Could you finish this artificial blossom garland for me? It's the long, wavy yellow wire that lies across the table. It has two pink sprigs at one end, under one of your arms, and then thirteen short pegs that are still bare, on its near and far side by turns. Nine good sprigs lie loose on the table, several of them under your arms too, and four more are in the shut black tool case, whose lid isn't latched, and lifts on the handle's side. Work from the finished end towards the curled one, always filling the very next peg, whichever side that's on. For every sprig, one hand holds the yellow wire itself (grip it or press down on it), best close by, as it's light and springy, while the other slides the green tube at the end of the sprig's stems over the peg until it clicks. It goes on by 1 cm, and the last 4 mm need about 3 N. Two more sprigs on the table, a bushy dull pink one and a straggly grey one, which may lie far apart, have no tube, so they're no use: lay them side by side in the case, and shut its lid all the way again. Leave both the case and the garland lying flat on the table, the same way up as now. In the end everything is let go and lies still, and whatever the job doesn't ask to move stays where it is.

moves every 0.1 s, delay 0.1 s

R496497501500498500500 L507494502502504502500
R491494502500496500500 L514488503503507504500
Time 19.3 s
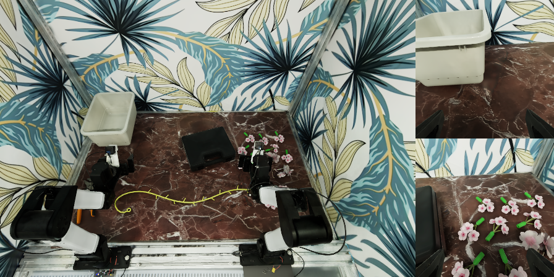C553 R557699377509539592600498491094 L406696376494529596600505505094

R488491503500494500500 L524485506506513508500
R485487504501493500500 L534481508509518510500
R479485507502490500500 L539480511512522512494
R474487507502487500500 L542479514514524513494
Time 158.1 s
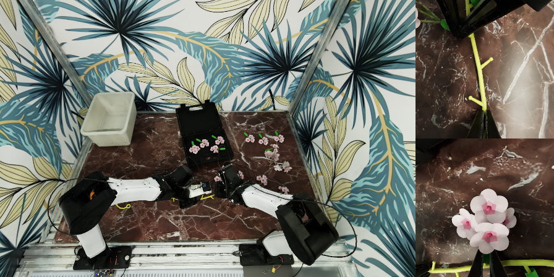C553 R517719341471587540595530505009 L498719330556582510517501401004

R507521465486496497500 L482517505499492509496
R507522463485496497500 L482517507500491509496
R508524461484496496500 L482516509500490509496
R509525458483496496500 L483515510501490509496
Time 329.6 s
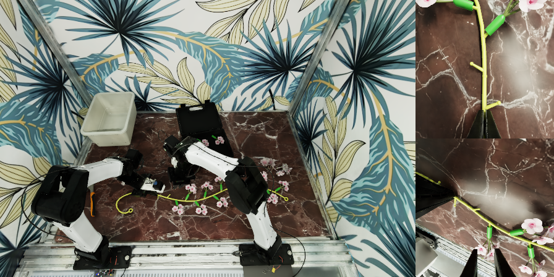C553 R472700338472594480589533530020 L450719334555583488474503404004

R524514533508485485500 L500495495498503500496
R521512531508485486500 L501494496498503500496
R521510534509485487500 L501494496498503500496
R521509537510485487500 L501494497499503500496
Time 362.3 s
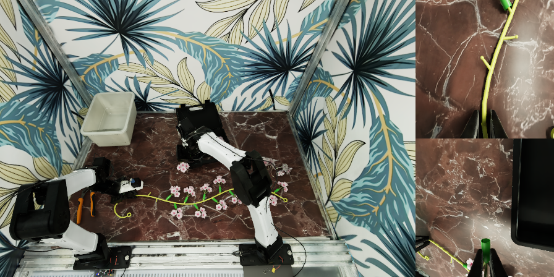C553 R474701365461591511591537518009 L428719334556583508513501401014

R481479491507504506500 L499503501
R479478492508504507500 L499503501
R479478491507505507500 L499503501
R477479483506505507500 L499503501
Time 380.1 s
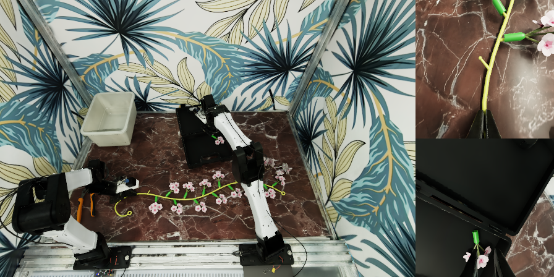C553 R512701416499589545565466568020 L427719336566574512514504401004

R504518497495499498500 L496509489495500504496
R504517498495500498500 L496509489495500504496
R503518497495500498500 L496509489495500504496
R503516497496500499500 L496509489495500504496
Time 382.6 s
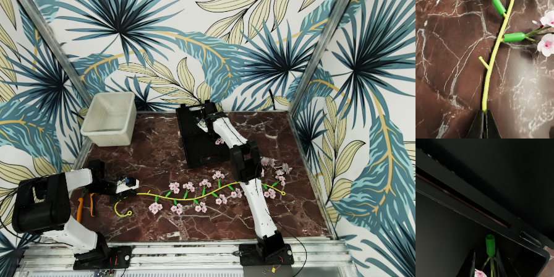C553 R514718412504594534562471573026 L427719336566574512514504401004

R497500506503500502500 L496509489495500504496
R497500504 L496509489495500504496
R498500503 L496509489495500504496
R498500502 L496509489495500504496
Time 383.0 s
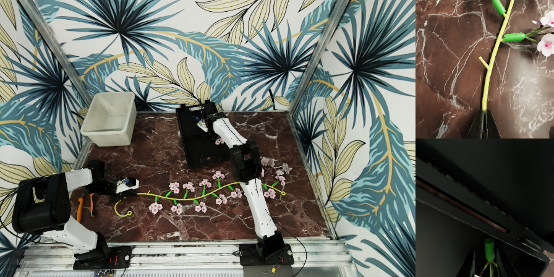C553 R514718413503593536562470572026 L427719336566574512514504401004

R498500502 L496509489495500504496
R499501501 L496509489495500503496
R498501501 L496509489495500504496
R499501501 L496509489495500504496
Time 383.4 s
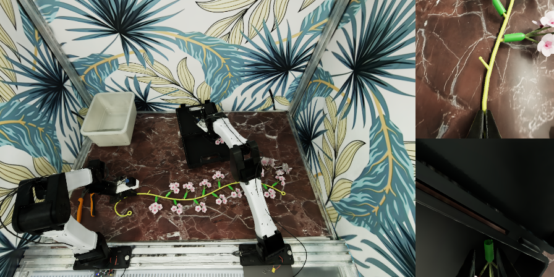C553 R514718414503593536562470572026 L427719336566574512514504401004

R499501500 L496509489495500504496
L496509489495500504496
L496509489495500504496
R499502499500500501481 L496509489495500504496
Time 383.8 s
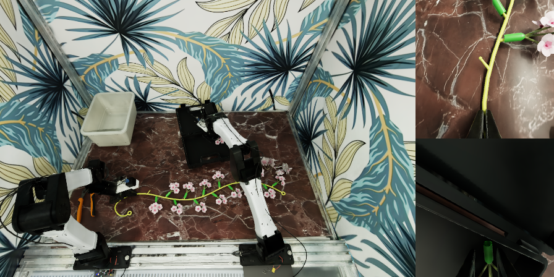C553 R513718414503593537563470572026 L427719336566574512514504401004

R499503499500500501481 L496509489495500504496
R501492497500500500491 L496509489495500504496
R502481495 L496509489495500504496
R502465495502500500500 L496509489495500504496
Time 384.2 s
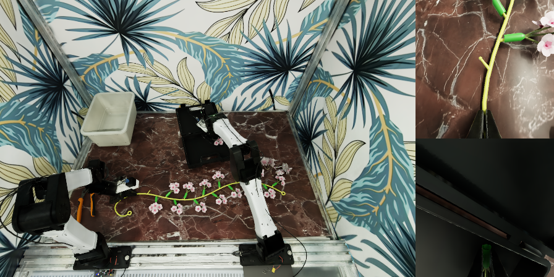C553 R513718414502593537563470572009 L427719336566574512514504401004

R502448495504500501500 L496509489495500504496
R497438490506496501500 L496509489495500504496
R492429487509493501500 L496509489495500504496
R485439478509487499500 L496509489494500504496
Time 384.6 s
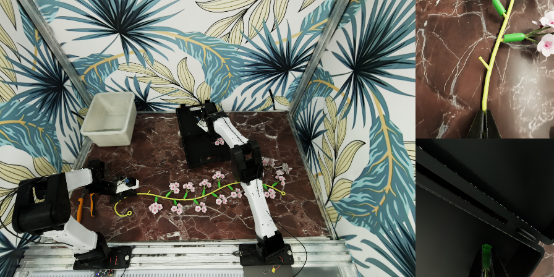C553 R514711411502593537561470573009 L427719336566574512514504401004

R477455470507481497500 L496509489495500504496
R475471474506482497500 L496509489495500504496
R473479475506481497500 L496509489495500504496
R474479475507480497500 L496509489495500504496
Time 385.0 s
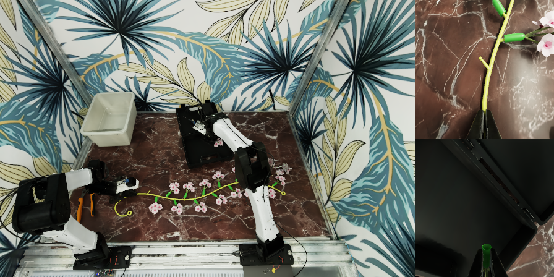C553 R510706401499593537549468581009 L427719336566574512514504401004

R479475480508483498500 L496509489495500504496
R476469480509481498500 L496509489495500504496
R473468479511480499500 L496509489495500504496
R478472482509482499500 L496509489495500504496
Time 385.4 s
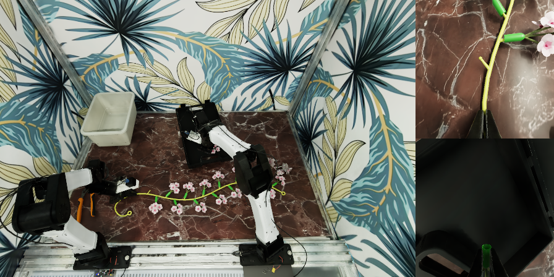C553 R504707390496593537529466589009 L427719336566574512514504401004

R475474478509481498500 L496509489495500504496
R473475478510480498500 L496509489495500504496
R478476480509483498500 L496509489495500504496
R474475480509481498500 L496509489495500504496
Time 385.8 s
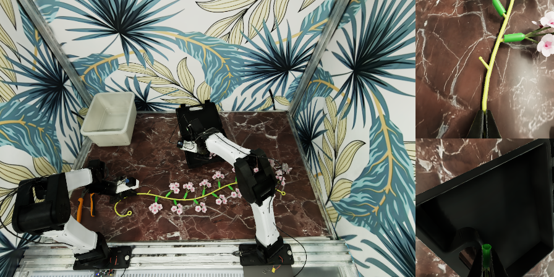C553 R499707381493593537512464592009 L427719336566574512514504401004

R472474481510480498500 L496509489494500504496
R477476485509484499500 L496509489495500504496
R473477482510482499500 L496509489495500504496
R470476481510481499500 L496509489495500504496
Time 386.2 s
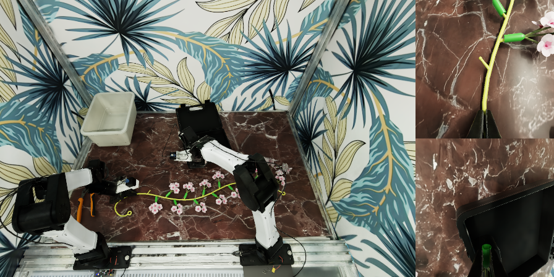C553 R491706372488592538492461592009 L427719336566574512514504401004

R475477485510484499500 L496509489495500504496
R470476484510482499500 L496509489495500504496
R467476484511481499500 L496509489495500504496
R473477488509484500500 L496509489495500504496
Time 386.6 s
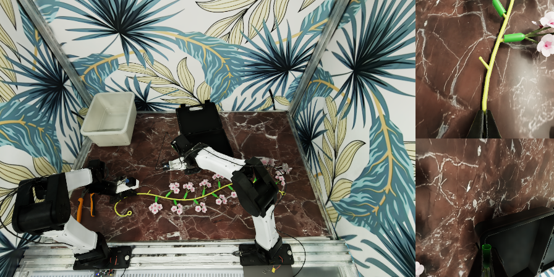C553 R483706365484591539473458587009 L427719336566574512514504401004

R469477486510482500500 L496509489495500504496
R467477486510481500500 L496509489495500504496
R471477488509484501500 L496509489495500504496
R467478485510482501500 L496509489495500504496
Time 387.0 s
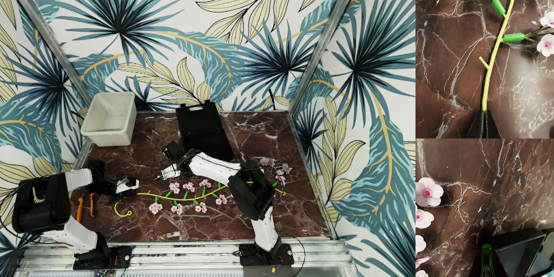C553 R475706360479590539459456580009 L427719336566574512514504401004

R464479485510481501500 L496509489495500504496
R470480489509484501500 L496509489495500504496
R466483486509482501500 L496509489495500504496
R463486486509481501500 L496509489495500504496
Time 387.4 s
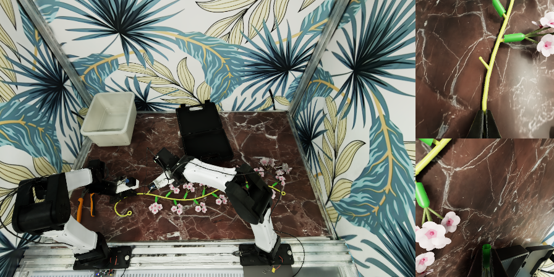C553 R466704353473588539443452567009 L427719336566574512514504401004

R466487490509484501500 L496509489495500504496
R464498491508484502500 L496509489495500504496
R463507495507485502500 L496509489495500504496
R463512497507485502500 L496509489495500504496
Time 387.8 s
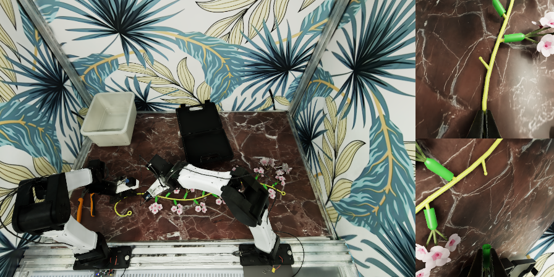C553 R459705349468586539434450556009 L427719336566574512514504401004

R468508497506488503500 L496509489495500504496
R472504499506491504500 L496509489495500504496
R476500501505494505500 L496509489495500504496
R480503501504496505500 L496509489495500504496
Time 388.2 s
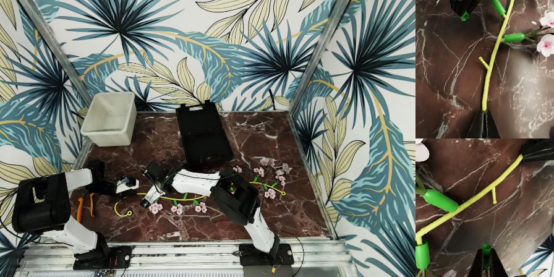C553 R452712347464585538428448546009 L427719336566574512514504401004

R483507499503496503500 L496509489495500504496
R486506498503497503500 L496509489495500504496
R488503498502497502500 L496509489495500504496
R489501497502498502500 L496509489495500504496
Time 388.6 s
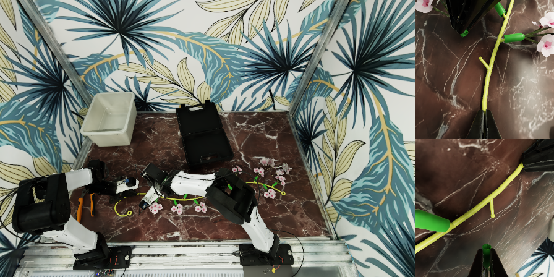C553 R450716347462584538427447544009 L427719336566574512514504401004

R488500496502498502500 L496509489495500504496
R487500494502499502500 L496509489495500504496
R487501493 L496509489495500504496
R489501495 L496509489495500504496
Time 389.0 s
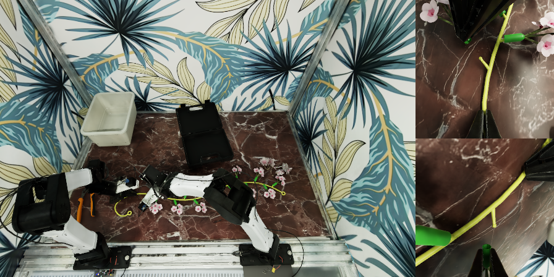C553 R448717345461584538427447542009 L427719336566574512514504401004

R492499498 L496509489495500504496
R494497501 L496509489495500504496
R494495502 L496509489495500504496
R494495502 L496509489495500504496
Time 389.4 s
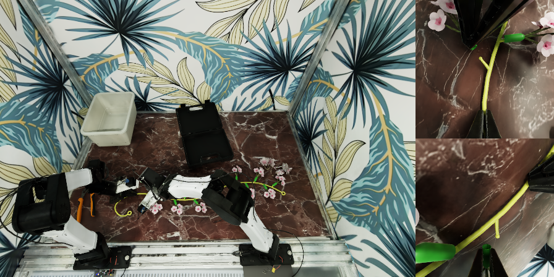C553 R447718344461584537426447542009 L427719336566574512514504401004

R495495502 L496509489495500504496
R495495502 L496509489495500504496
R495496501 L496509489495500504496
R495496501 L496509489495500504496
R495496501 L496509489495500504496
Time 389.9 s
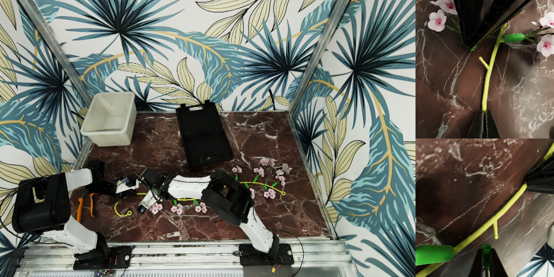C553 R446718344461584538427446542009 L427719336566574512514504401004

R496496502 L496509489495500504496
R497496502 L496509489495500504496
R498497501 L496509489495500504496
L496509489495500504496
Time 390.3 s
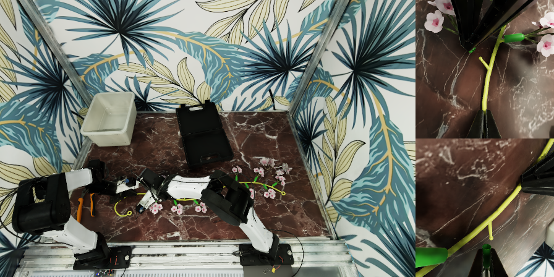C553 R445718345460583539428445542009 L427719336566574512514504401004

L496509489495500504496
L496509489495500504496
L496509489495500504496
L496509489495500503496
R499499499500499498500 L496509489495500504496
R498499498501499496500 L496509489495500504496
R497499496501500493500 L496509489495500504496
R499501494501500490500 L496509489495500504496
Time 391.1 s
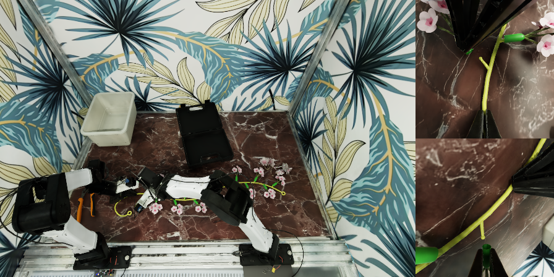C553 R443715345460582540427445541009 L427719336566574512513504401004

R503504494500500491500 L496509489495500504496
R508506496499500493500 L496509489494500504496
R511508498499501494500 L496509489495500504496
R510507499499501495500 L496509489495500504496
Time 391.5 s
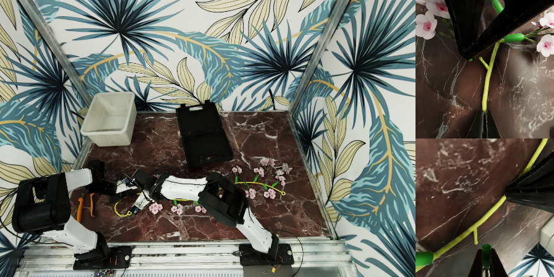C553 R442715343463584541425448540009 L427719336566574512513504401004

R508506500499501496500 L496509489494500504496
R507505500499500497500 L496509489494500504496
R505504500 L496509489494500504496
R504503500 L496509489495500504496
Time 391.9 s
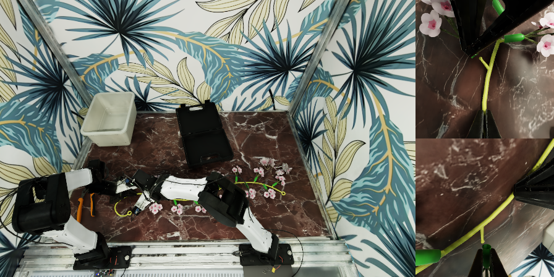C553 R443716343465585540424450540009 L427719336566574512513504401004

R503503501 L496509489495500504496
R503502501 L496509489494500504496
R502502500 L496509489495500504496
R501502500 L496509489495500504496
R501502499 L496509489495500504496
R501502500 L496509489494500504496
R501502499 L496509489495500504496
R501502499 L496509489495500504496
R501502499 L496509489494500504496
L496509489495500504496
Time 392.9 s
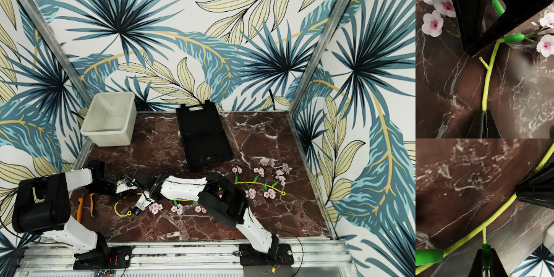C553 R444716343466585540423450540009 L427719336566574512513504401004

L496509489495500504496
L496509489495500504496
L496509489495500504496
R499499499 L496509489494500504496
R498499497 L496509489494500504496
R498499498 L496509489495500504496
L496509489495500504496
L496509489494500504496
L496509489495500504496
L496509489494500504496
L496509489495500504496
L496509489495500504496
L496509489495500504496
L496509489494500504496
L496509489495500504496
R499499499 L496509489495500504496
R499498499 L496509489494500504496
R499498499 L496509489495500504496
R499498500 L496509489495500504496
L496509489495500504496
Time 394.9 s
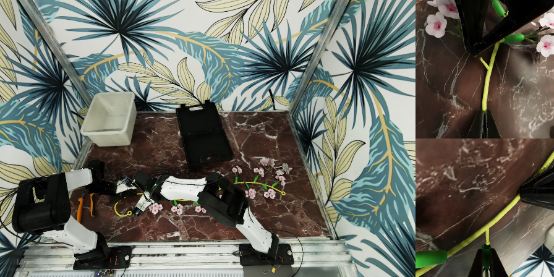C553 R444716343466585540423451540009 L427719336566574512513504401004

L496509489494500504496
L496509489494500504496
R499498501 L496509489495500504496
L496509489495500504496
L496509489495500504496
L496509489495500504496
L496509489495500504496
L496509489494500504496
L496509489495500504496
L496509489495500504496
R498500497499499501500 L496509489494500504496
R496501495497498502500 L496509489494500504496
R495501493495497502500 L496509489495500504496
R494501492495497502500 L496509489495500504496
R495502493496497502500 L496509489494500504496
R497503495497498501500 L496509489494500504496
R497503495497498501500 L496509489495500504496
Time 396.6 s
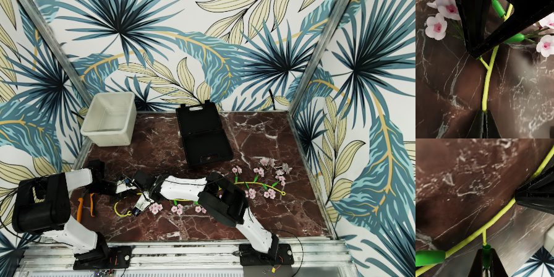C553 R443716342465586538423451541009 L427719336566574512513504401004

R497503495497498501500 L496509489494500504496
R497503495497498501500 L496509489495500504496
R497503495497498501500 L496509489494500504496
R497503495497498501500 L496509489494500504496
R497503495497498501500 L496509489494500504496
R497502495 L496509489494500504496
R498500498 L496509489494500504496
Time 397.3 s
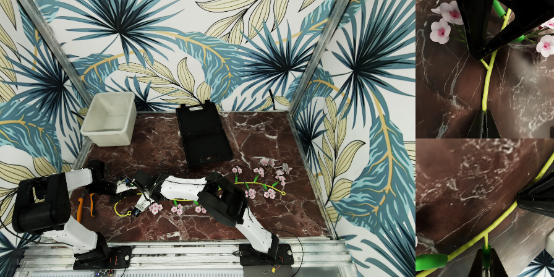C553 R442717341464586535423451541009 L427719336566574512513504401004

L496509489494500504496
L496509489494500504496
L496509489494500504496
L496509489494500504496
R497501495502501500500 L496509489494500504496
R493503491504502499500 L496509489494500504496
R489505483502499499500 L496508491495499503496
R486506477500497500500 L497508493496499503496
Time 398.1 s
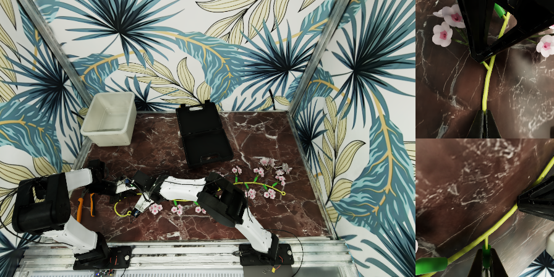C553 R441718340465586536423452541009 L427719336566574512512505401004

R486506474497495501500 L497507495496499502496
R487506475496495502500 L497507495496499503496
R485507471495494503500 L497507497497499502496
R483508468494493503500 L498506499498498502496
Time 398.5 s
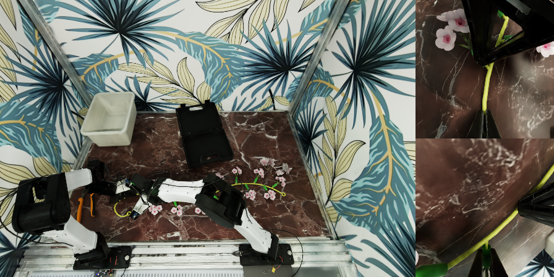C553 R441718339466586537423452541009 L427719335566574512512505401004

R482509466493492503500 L498505500
R481509464493491503500 L499505501499498501496
R480510461492490503500 L499504502
R479510459491490503500 L500503503
R478511456491489504500 L500503505500498500496
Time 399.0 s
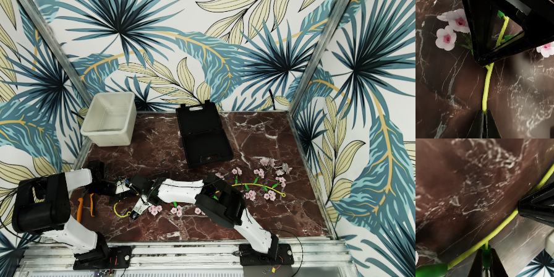C553 R441718339466586537423452541009 L427719335566574511512504401004

R477511455491489504500 L500503505
R478511456491489504500 L500503505
R478511456491489504500 L500503505
R478511456491489504500 L500503505
R478511456491489504500 L500503505
R478511456491489504500 L500503505
R478511456491489504500 L500503505
R478511456491489504500 L500503505
R478511456491489504500 L500503505
R484508468494492503500 L499504502499498501496
R490504481497495502500 L498506499498498502496
R496501494500498501500 L497508495496499503496
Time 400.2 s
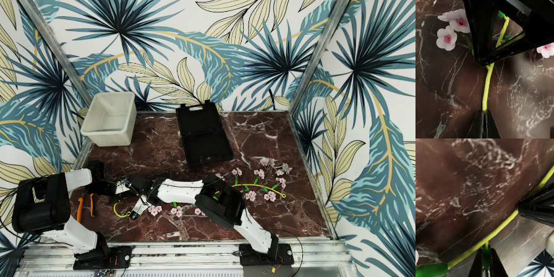C553 R441718339466586537423452541009 L427719335566574511512504401004

R502498506504501500500 L496509491494499504496
R504497509504502500500 L496510490494499504496
R503497508504502500512 L496510491494499504496
R503497508504502500512 L496510491494499504496
R503497508504502500508 L497509491495499504496
R506499506503501498500 L497509492495499504496
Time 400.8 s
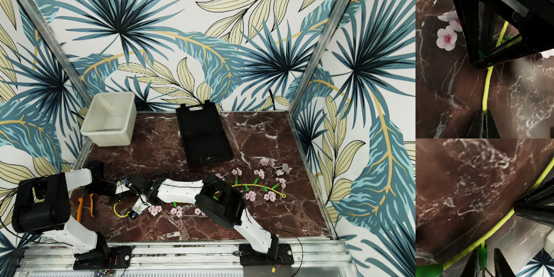C553 R440717339465586538424450541020 L427719335566574511512504401004

R506499506503501498500 L497509491495499504496
R506499506503501498500 L497509491495499504496
R509489500503502499500 L497509491495499504496
R513479494 L497509491495499504496
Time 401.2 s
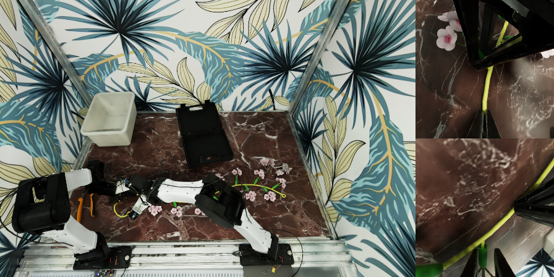C553 R441718339466586539423451541020 L427719335566574511512504401004

R517465489501502499500 L499505493496499502514
R518451485500503501500 L501500495497499500511
R516449485500504501500 L503497497497499498508
R528462490499508500511 L505495495497499499504
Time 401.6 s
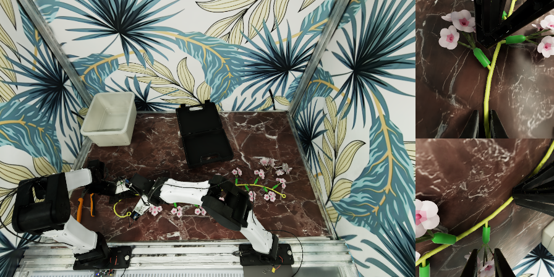C553 R445707336466585540423450541020 L427719335566574512512505401015

R541477495497512497511 L508493496497499499505
R551486498495515495506 L510491496497499499500
R540490500496513496500 L509491496497499499500
R540491505496514498509 L505487497
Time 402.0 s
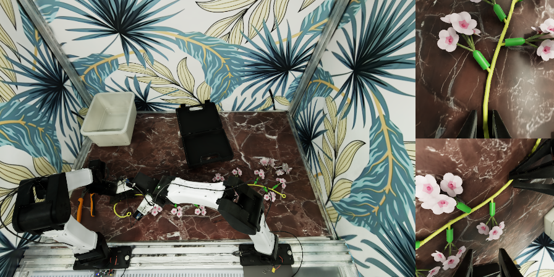C553 R455702334472587540426454549030 L428719335566574510513502401019

R544494507496516498509 L503482498
R552496507495517497506 L502478498
R541494506496514498500 L502479500
R539493505497514499509 L501478502
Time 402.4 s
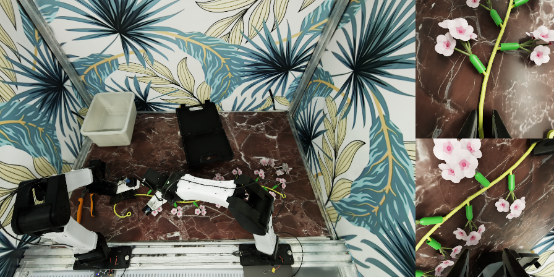C553 R468702337481590540432459561040 L429717334566574509513501401019

R542494505496515500509 L501477501
R550496504495517499505 L501475501
R539495503496513499500 L501478501
R539495504496514500509 L501478500
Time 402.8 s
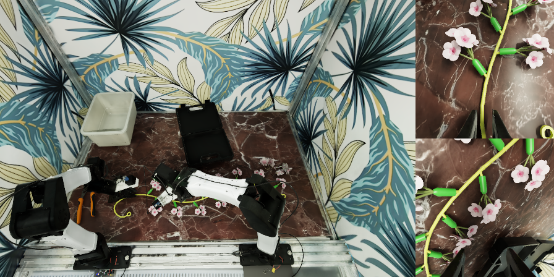C553 R480701339487591539441462571048 L428713334566574509513501401019

R541497503495514500509 L501477500
R548498502494516499505 L500475500
R538496501495513499500 L500477501
R538496502495513500508 L500482500
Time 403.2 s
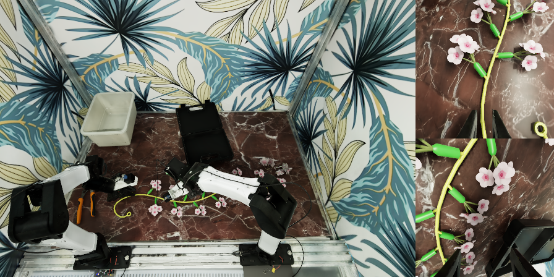C553 R491701342493592537449464579056 L428710334566574509513500401019

R540498501494513500508 L501486499
R547500501492515500500 L501487500
R538498501494512500500 L501487501
R537498501494512501505 L500487502
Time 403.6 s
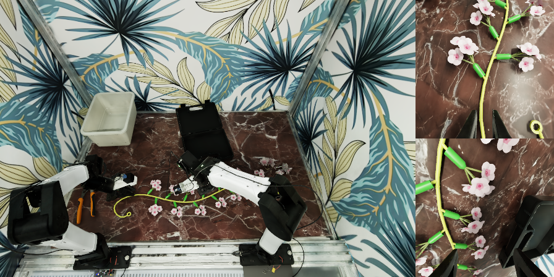C553 R504701345499594533463469587064 L428709334567574508513499401019

R538499501493512501505 L500489502
R544500502492514501500 L501493501
R536499501494512501500 L501497500
R535499501494511501500
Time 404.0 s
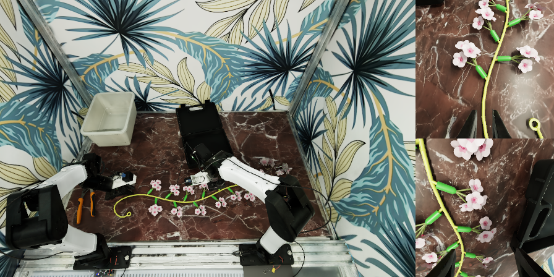C553 R516701349503596529475473593068 L428706334566574510514501401019

R536499501493511501500
R541499504493513502500
R534498502494510501500
R532497502494509502500
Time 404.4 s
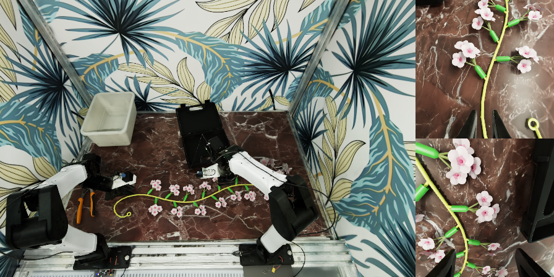C553 R528701352506597524490477597068 L428706334566574510514501401019

R532496504494509502500
R537496508493511503500
R530495508495509502500
R528497508494509503500
